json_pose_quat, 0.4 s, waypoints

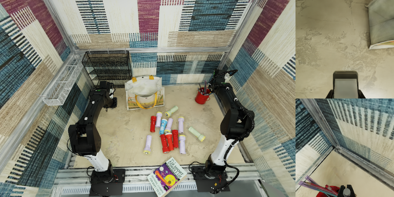R 518 -475 233, 60 -59 -54, -78 -58 -23, 4. L 406 303 171, 39 -1 -92, 0 -100 1, 29. Camera -117 58 880, 63 -1 -78, -3 -100 -2
{"right": {"position": [0.518, -0.475, 0.233], "rotation": [0.120, 0.759, -0.440, 0.464], "gripper": 0.004}, "left": {"position": [0.406, 0.303, 0.171], "rotation": [0.003, 0.980, 0.001, 0.200], "gripper": 0.029}}

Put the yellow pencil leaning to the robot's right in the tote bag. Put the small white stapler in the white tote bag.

{"right": {"position": [0.462, -0.424, 0.328], "rotation": [0.121, 0.654, -0.394, 0.635], "gripper": 0.000}, "left": {"position": [0.416, 0.225, 0.282], "rotation": [0.031, 0.946, -0.075, 0.315], "gripper": 0.000}}
